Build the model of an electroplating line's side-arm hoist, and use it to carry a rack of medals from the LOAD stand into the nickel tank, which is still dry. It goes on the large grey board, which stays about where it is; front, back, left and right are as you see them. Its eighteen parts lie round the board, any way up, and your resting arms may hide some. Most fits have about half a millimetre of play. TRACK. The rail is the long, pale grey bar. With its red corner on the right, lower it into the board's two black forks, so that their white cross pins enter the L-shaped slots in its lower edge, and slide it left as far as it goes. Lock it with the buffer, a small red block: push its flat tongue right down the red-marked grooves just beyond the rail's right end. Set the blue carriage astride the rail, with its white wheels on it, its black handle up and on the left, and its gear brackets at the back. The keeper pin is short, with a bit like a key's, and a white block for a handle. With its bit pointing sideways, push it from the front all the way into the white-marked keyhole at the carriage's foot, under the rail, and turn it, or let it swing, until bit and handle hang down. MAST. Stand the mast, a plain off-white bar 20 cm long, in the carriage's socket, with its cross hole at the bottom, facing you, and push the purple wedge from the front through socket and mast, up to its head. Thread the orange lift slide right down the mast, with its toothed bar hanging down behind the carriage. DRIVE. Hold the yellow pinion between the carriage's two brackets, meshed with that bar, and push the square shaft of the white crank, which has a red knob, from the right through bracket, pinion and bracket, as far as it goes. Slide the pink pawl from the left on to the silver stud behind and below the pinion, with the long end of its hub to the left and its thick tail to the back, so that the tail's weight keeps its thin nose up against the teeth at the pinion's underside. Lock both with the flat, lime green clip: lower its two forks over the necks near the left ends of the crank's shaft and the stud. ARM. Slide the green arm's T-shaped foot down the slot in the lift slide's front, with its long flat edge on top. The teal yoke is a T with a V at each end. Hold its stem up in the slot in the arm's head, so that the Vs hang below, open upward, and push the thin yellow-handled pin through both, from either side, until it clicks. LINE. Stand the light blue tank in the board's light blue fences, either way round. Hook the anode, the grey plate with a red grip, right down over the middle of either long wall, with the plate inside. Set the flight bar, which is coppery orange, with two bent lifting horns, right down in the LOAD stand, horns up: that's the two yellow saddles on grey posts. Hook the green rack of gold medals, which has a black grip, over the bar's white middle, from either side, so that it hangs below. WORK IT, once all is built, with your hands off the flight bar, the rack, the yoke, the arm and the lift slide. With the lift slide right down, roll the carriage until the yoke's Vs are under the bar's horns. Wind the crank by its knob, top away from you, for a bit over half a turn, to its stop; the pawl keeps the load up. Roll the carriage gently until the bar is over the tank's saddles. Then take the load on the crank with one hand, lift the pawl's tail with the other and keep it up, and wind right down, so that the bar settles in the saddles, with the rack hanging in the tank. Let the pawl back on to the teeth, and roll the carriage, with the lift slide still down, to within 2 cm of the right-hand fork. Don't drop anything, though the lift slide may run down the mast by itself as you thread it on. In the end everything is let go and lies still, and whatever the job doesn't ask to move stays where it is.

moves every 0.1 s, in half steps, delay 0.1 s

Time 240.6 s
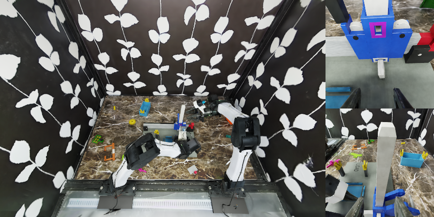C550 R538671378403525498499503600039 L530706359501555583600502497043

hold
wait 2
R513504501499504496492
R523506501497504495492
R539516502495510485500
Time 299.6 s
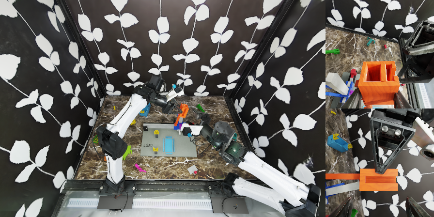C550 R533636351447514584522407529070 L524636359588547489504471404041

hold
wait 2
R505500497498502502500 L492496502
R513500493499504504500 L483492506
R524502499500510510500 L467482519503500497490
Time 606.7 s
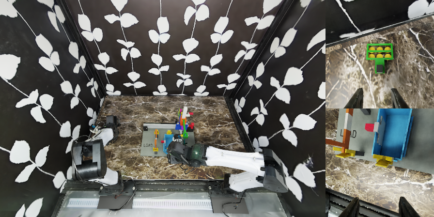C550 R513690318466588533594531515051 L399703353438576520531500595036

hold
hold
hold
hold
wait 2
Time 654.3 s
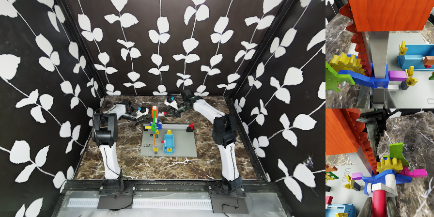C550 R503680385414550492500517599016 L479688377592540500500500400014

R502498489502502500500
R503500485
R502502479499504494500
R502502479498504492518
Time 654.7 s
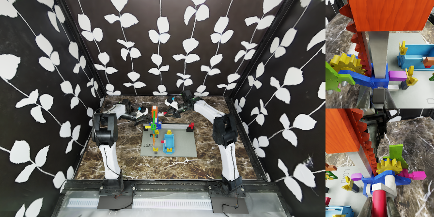C550 R503680386412547492499515599016 L479688377592540500500500400014

R502500481496504491518
R505508476491504488511
R505528468482504483500
R507542466477504480500
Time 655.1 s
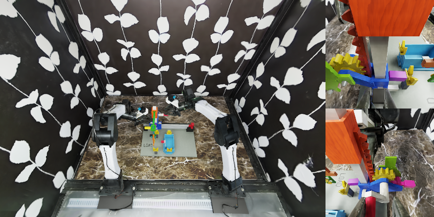C550 R503675388409542497498504600033 L479688377592540500500501400014

R506550460473504479500
R512546459471504478500
R522540460471504480500
R527530463474502483500
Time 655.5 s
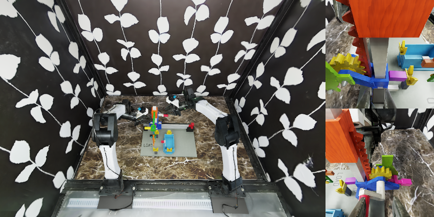C550 R504675389410544498500505600033 L479688377592540500500501400014

R530522467476502485500
R532520467479500486500
R532518470479500488500
R529518471481500488500
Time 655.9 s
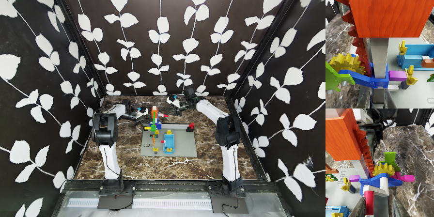C550 R506675387411545497501508600033 L479688377592540500500501400014

R527516472481498490500
R524512470483498489500
R524508470484498491500
R525504472484498491500
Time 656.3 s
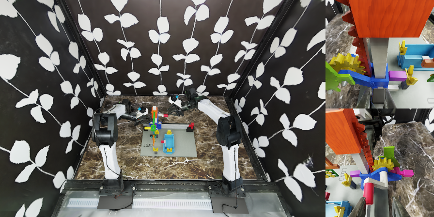C550 R509675387412547497502509600033 L479688377592540500500501400014

R518504471484498493500
R514506470484496493500
R510508469484496493500
R508510470484496493500
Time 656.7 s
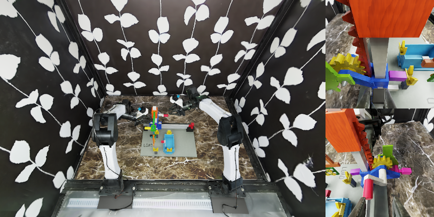C550 R510675388412547498502509600033 L479688377592540500500501400014

R508510472484498493500
R506510472484498493500
R507510474484498493500
R505508476487498495500
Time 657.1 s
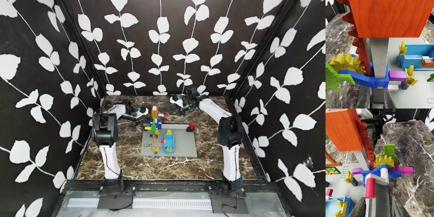C550 R511675387412548497502510599033 L479688377592540500500501400014

R504508481489498496500
R503508485491500498500
R502506491493500497500
R501504496
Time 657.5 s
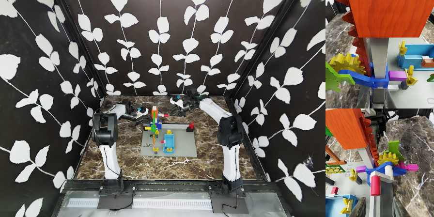C550 R511675385413549494501514599033 L479688377592540500500501400014

R500504498
hold
hold
R499502504
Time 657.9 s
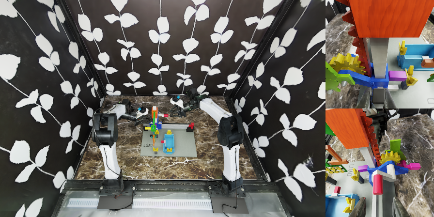C550 R512675384413550493501516599033 L479688377592540500499501400014

hold
R498502502
R500504502
R500504502
R500504502
R504504501 L504500501
R508504500502500500500 L508500500
R516504499503500497500 L515500501
R522504497505500495500 L518500500
R534504497507500492500 L523502501
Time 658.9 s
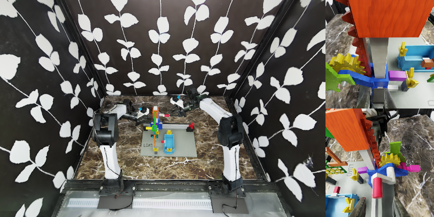C550 R512675384413550494501515599033 L481688377592540499499501400014

R541504493506500490500 L527500500
R547502490508500488500 L533500501
R550502485508500488500 L537500500
R550504483508498488500 L539500500
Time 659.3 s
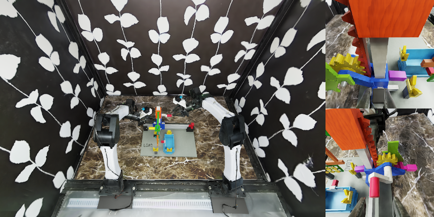C550 R517675385415552496502511599033 L485688377591540499499501400014

R552508483507498486500 L539500500
R552510483507498486500 L539500500500500500500
R551512481507498484500 L539500502
R551512481505498487500 L541500501
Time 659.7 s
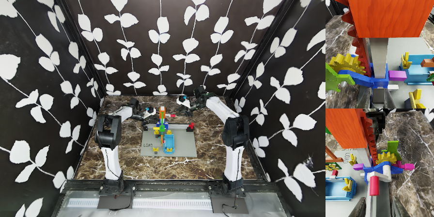C550 R524674384417556499502506600033 L491688377591541499499501400014

R547510482505498487500 L541500501
R535510482502498489500 L529500500
R529512482502498489500 L525500501
R525510482500498492500 L523500501
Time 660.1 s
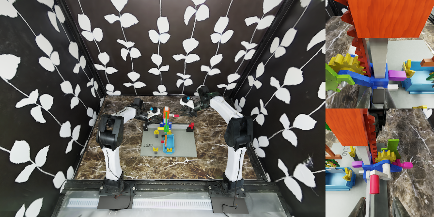C550 R530674384420559501502501600033 L497688377591542499498501400014

R523510483500500492500 L523500501
R523508485500500492500 L523500501
R523508485498500492500 L521500502
R519508486499500494500 L516500501
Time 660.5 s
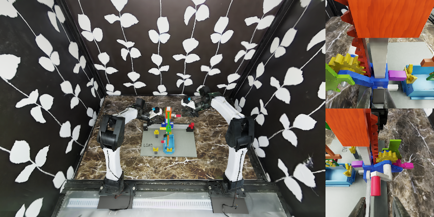C550 R532674383421561502502499600033 L500688377591542499498501400014

R515510486 L515500501
R511508485 L515500501
R509508486 L511500502
R509508486 L506500501
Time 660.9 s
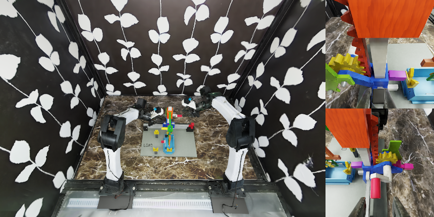C550 R533674383421562502502499600033 L502688377591542499498501400014

R509508486
R508506490
R505504495
R503502497
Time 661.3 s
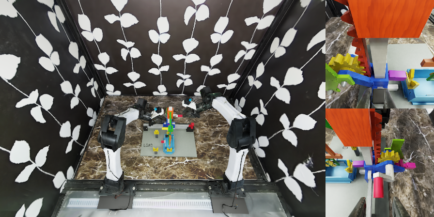C550 R534675382422563502502499600033 L503688377591542499498501400014

hold
hold
hold
hold
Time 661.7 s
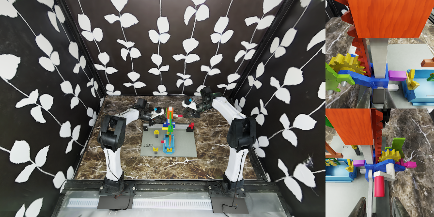C550 R534675382422563502502500600033 L503688377591541499499501400014

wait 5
R492506500
R484512499
R478516501
R475516505
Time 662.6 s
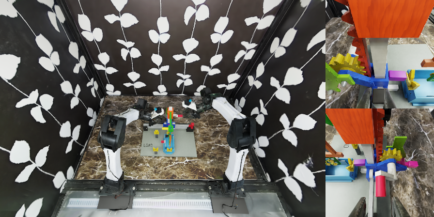C550 R534676381422563501502501600033 L503688377591541499499501400014

R477510507
R477512505
R479512507502500502500
R477514505
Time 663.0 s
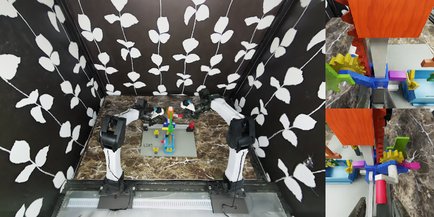C550 R532678381422563501502500600033 L503688377591541499499501400014

R475512505
R475514505
R475516505
R481514506
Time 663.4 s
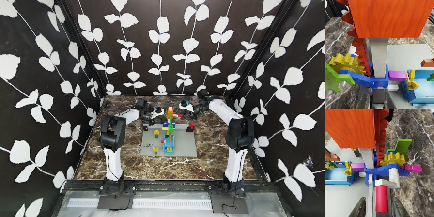C550 R529679381422563501501499600033 L503688377591541499499501400014

R485510507
R489508506
R489508506
R489508504
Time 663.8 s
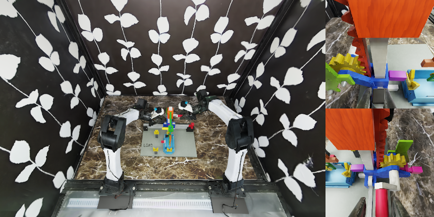C550 R529680381422563502501499600033 L503688377591541499499501400014

R491508504
R493508504
R495510503
R497510503
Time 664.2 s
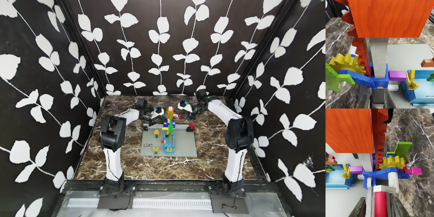C550 R528680382422563502502498600033 L503688377591541499499501400014

R498510500
R500510500
R500510500
R500510500
R500508500
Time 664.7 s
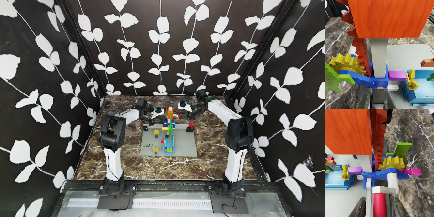C550 R527680382422562502502498600033 L503688377591541499499501400014

R500506500
hold
hold
hold
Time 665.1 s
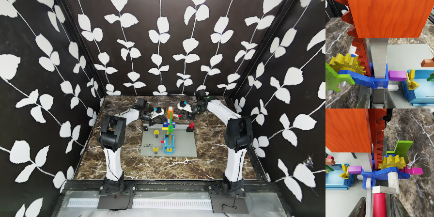C550 R527681382422563502502499600033 L503688377591541499499501400014

R500500500500500500495
R500500500500500500495
R500500500500498500494
R500500500500500500494
R500498500500500500494
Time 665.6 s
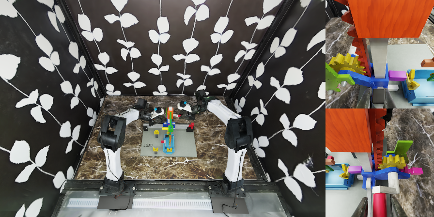C550 R527681382422563502502499600027 L503688377591541499499501400014

R500496500500498500494
R500496500500498500494
R500496500500500500494
R500494500502500500494
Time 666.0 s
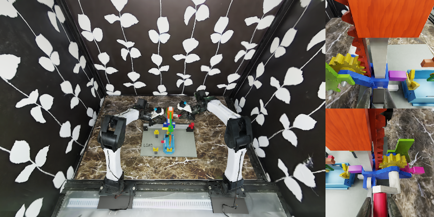C550 R527682382422563501502500600018 L503688377591541499499501400014

R500492500502500500494
R500494500500500500495
R500494500500500500495
R500494500502500500507
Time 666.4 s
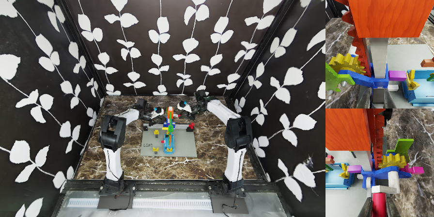C550 R527682382423563501502500600016 L503688377591541499499501400014

R500494500
R500494500
R500494500
R500494500
R500494500
R500494500
R500494500
R500494500
R500494500
R500496500
R500496500
R500496500
R501490506
R503486514
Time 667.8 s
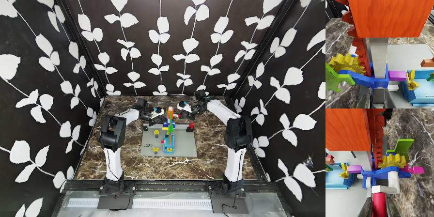C550 R527681382423564502502500600016 L503688377591541499499501400014

R504484518
R501488516
R498490511497498507500
R501490512500498508500
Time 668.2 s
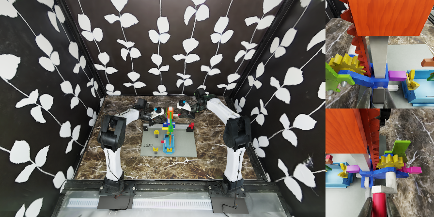C550 R527680383425566501502500600016 L503688377591541499499501400014

R498492511502498508500
R498492511502498508500
R498492511502500508500
R499492513502500508500
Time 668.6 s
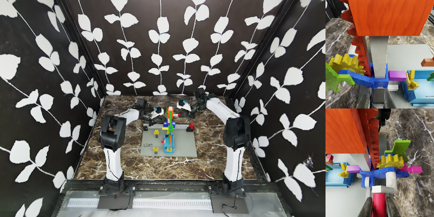C550 R527680383425566500502501600016 L503688377591541499499501400014

R498492511504500507500
R500492510502500508500
R499494506502500508500
R499494506502500508500
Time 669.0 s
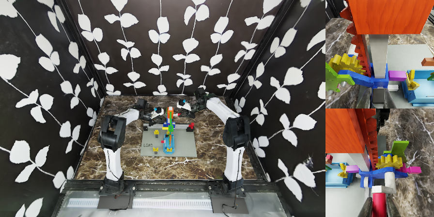C550 R527680384424565501501501600016 L503688377591541499499501400014

R499494504
R498496502
R498496502
hold
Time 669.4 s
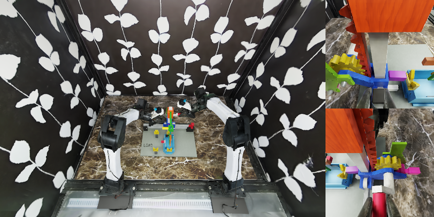C550 R527680384423564501501501600016 L503688377591541499499501400014

hold
hold
L500500502500500500516
L500500500500500500516
L499500506504500499509
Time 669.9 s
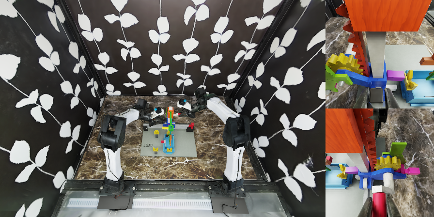C550 R527680384423564501501501600016 L503688375591541498498498400024

L499498513508498500500
L499498515508498500500
L499498513508498500500
L490494512508498500500
